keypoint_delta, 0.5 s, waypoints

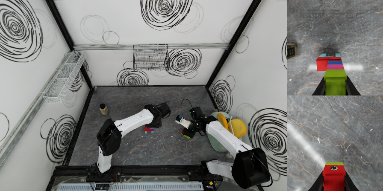R 282 808 360, -24 95 19, 64 1 77, 31. L 57 774 396, -2 96 28, 100 1 2, 31. Camera 894, 0 76 65, 100 0 0

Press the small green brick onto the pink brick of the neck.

R500500500519500524480500476 L498500501471499502532500503
